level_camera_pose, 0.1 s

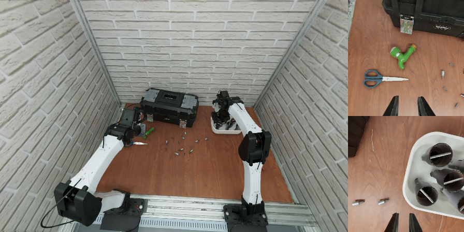R 275 730 567, -6 96 26, 98 1 18, 16. L -194 640 447, 3 78 63, 100 2 -6, 21. Camera 870, -1 77 64, 100 1 0
R569683392494596526598501518016 L451660362503578563600502494021

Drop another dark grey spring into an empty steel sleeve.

R558682383494598517582495558016 L436658366502568573600501496021
